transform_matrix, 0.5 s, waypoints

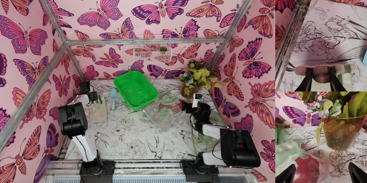R 387 -310 138, 95 4 -31, 1 -100 -8, 91. L 483 422 89, 61 16 -78, 25 -97 0, 30. Camera -121 50 891, 63 1 -78, -1 -100 -2
right matrix: 0.314 0.011 0.949 0.387 -0.076 -0.996 0.037 -0.310 0.947 -0.084 -0.312 0.138; gripper: 0.091
left matrix: 0.753 0.246 0.611 0.483 0.191 -0.969 0.155 0.422 0.630 0.000 -0.777 0.089; gripper: 0.030

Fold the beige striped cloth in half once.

right matrix: 0.313 0.011 0.950 0.387 -0.076 -0.996 0.037 -0.310 0.947 -0.084 -0.311 0.138
left matrix: 0.477 0.165 0.863 0.433 0.081 -0.986 0.144 0.406 0.875 0.002 -0.484 0.181; gripper: 0.027
